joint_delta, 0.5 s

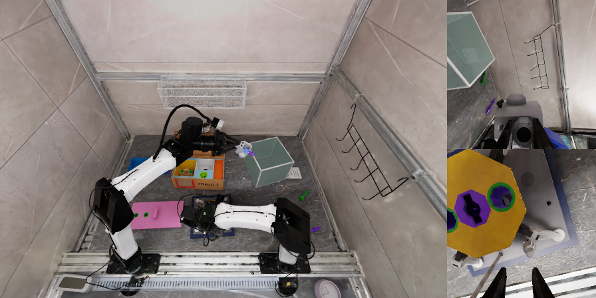R joints 74 98 69 -58 16 91, 130 -16 93, 27 -4 -96, -30 -95 -5, 27. L joints -36 104 97 -9 42 -64, 353 -102 361, 15 -97 -21, -20 -24 95, 20. Camera -131 -48 905, 65 -1 -76, 0 -100 1

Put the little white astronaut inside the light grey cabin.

R498504497481499501501 L500500500500500500480
